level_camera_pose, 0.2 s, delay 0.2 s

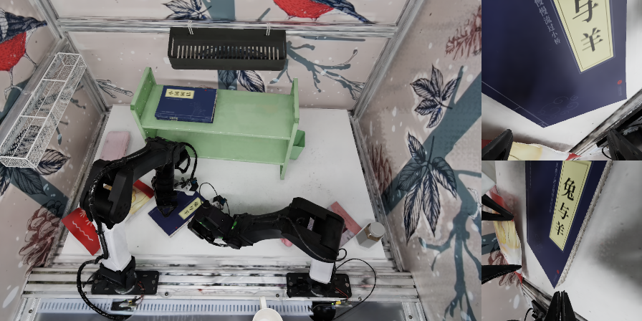R -152 921 340, -69 66 31, 59 75 -30, 0. L -255 920 413, -17 93 -34, 38 -25 -89, 90. Camera 978, 1 84 55, 100 -2 0
R462730335431566531559575470000 L436730353483593466538475411090

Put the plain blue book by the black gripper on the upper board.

R461732337431565531559576472000 L435729356481593468536476410090
